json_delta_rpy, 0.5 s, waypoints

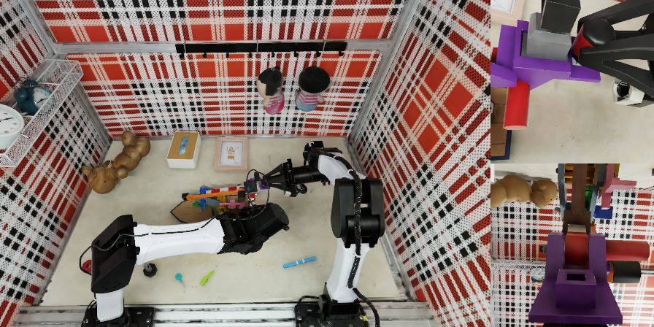R 369 -138 189, 1 97 -25, -100 -1 -7, 21. L 278 -120 174, 81 -22 -54, -5 -95 32, 43. Camera -133 -64 879, 64 0 -77, -1 -100 -1

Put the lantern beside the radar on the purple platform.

{"right": {"position": {"x": 0.6, "y": 0.3, "z": -5.3}, "rotation": {"roll": -0.1, "pitch": -0.1, "yaw": -0.1}, "grip": 0.00}, "left": {"position": {"x": 0.1, "y": 0.1, "z": 0.2}}}
